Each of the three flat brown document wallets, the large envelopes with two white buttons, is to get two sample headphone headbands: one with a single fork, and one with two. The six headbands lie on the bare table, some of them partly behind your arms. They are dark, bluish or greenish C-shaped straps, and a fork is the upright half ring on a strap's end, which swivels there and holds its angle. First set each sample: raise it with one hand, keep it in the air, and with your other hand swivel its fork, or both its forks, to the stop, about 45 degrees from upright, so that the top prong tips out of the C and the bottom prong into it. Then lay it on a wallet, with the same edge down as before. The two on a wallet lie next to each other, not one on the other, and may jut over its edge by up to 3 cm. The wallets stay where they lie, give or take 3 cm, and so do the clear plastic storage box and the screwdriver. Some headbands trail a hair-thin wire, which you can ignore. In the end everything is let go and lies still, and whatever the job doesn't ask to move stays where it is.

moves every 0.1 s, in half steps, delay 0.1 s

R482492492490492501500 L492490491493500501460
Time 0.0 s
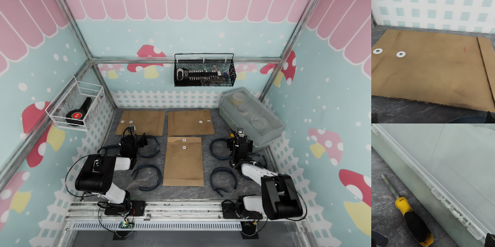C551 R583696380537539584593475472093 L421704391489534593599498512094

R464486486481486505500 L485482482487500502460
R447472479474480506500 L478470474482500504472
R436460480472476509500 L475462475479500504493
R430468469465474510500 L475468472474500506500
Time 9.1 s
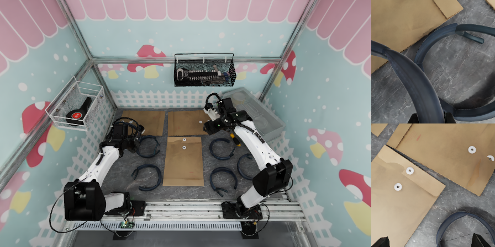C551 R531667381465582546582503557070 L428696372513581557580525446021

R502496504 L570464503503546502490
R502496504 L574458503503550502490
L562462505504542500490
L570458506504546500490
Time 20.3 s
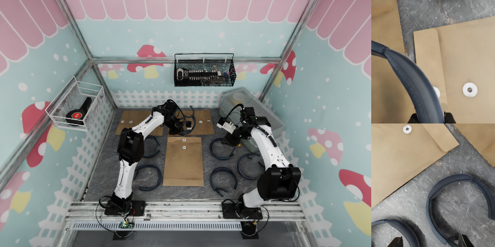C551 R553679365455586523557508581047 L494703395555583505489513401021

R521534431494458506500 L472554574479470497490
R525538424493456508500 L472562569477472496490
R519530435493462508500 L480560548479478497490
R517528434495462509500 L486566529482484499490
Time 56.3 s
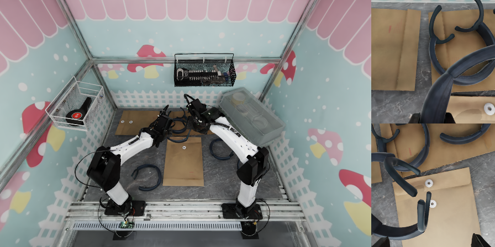C551 R511670381486587548595524483069 L467690394500567574600498501020

hold
hold
hold
hold
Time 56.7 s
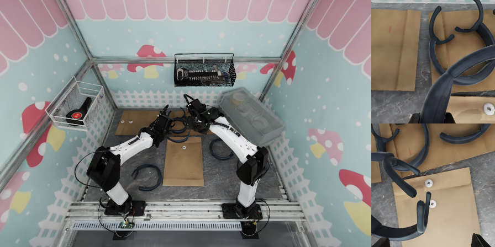C551 R511670381486587548595524483069 L467690394500567574600498501020

R488520516
R475544532
R464562546
R464572551
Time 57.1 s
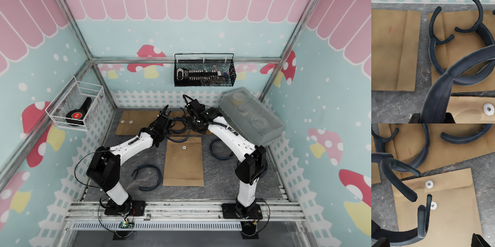C551 R510674383487587547596524483069 L467690394500567574600498501020

R470572552
R476570551
R483556541
R490544534
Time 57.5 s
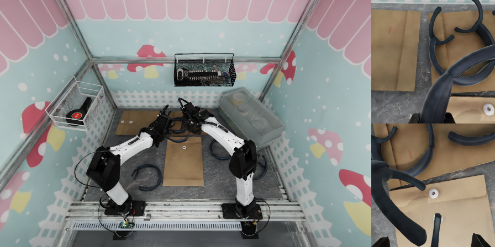C551 R505685390487588547596523483069 L467690394500567574600498501020

R508520534
R522504542
R533496551
R536486555
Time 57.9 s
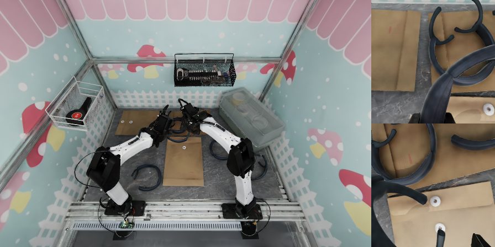C551 R505688394487587547595524482069 L467690394500567574600498501020

R533482551
R540486551
R547488552 L499506497
R549488551 L500506496
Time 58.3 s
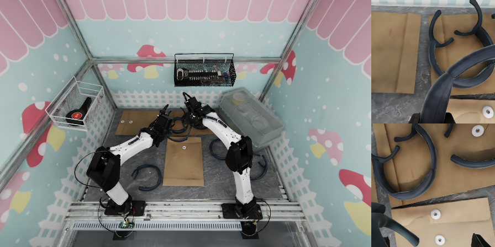C551 R508685401484587547595526483069 L467689395500566575600497502020

R543492538 L498508495
R542496535503506495500 L498510495
R530508508506508494500 L498512492494502503490
R514516483507510495500 L498510492495502504490
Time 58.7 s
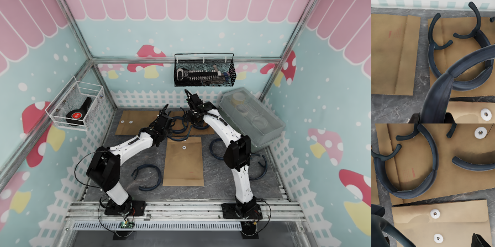C551 R508683403482588544595527487069 L468688395501565576600496502020

R502524460507510495500 L497510494
R491514447509510496500
R485484466515508502500 L504496505
R490468465518506505500 L503494506
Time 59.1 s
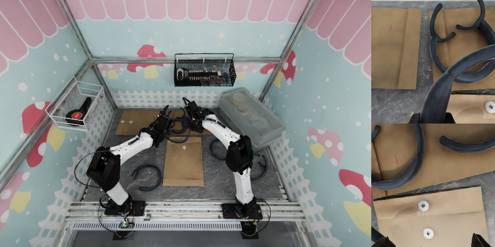C551 R508693395487591541596521483069 L467690394500568573600499501020

R508468465517506507500 L503494506
R533478461511506504500 L503494506
R543478469511506504500 L503496506
R542478471511504504500 L502496504
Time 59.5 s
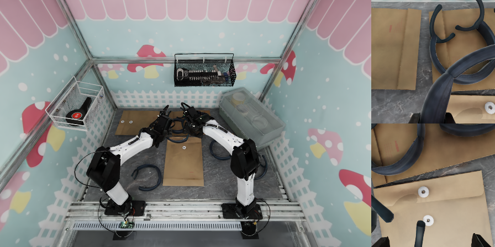C551 R508693388487590543596522483069 L467690394500568574600499501020

R542478466512504502500
R541482464511504501500
R545488461509504500500 L495500502
R550500461507504499500 L489500503
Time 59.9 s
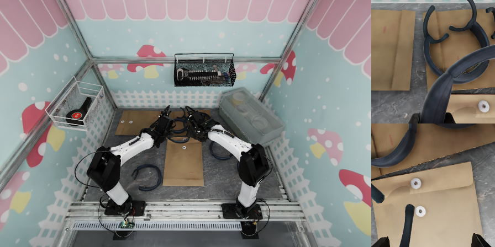C551 R513692382485588545595525484069 L470690393503567574600497499020

R555512460 L486500504
R547512469 L485500503
R536508481499502493500 L485498505
R517474494498502492500 L485498505501494503490
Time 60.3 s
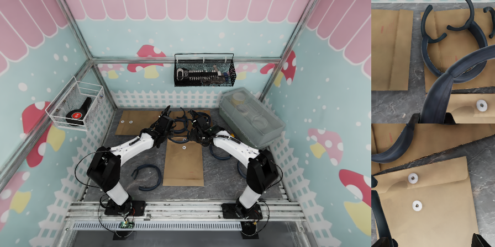C551 R515692378482586549595528484070 L470690393504567574600497498020

R505446498496502491500 L486498504
R508418491498502492500 L489498503
R518412480498504492500
R518422492493502492500 L518502492498506496490
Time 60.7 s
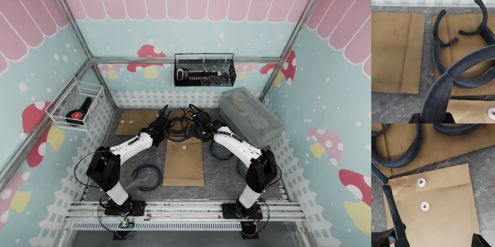C551 R515681379482585550595529484070 L466690395498566575600500503020

R513420517493502492500 L520502493496506495490
R512446523495502493500 L517502494498506496490
R517490507492502491500 L515502495498506496490
R528522488489500487500 L514500496498504495490
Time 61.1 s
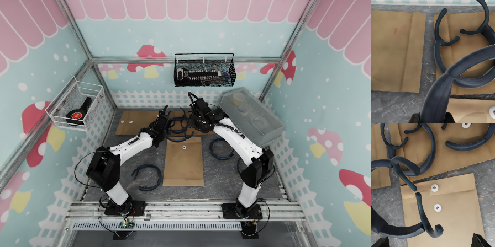C551 R513667382482584551594530485070 L466690395498566575600500503020

R522520490492500491500 L510498499
R517512498497500494500 L504498500
R515510502498500495500 L503498502
R512508502 L502496501
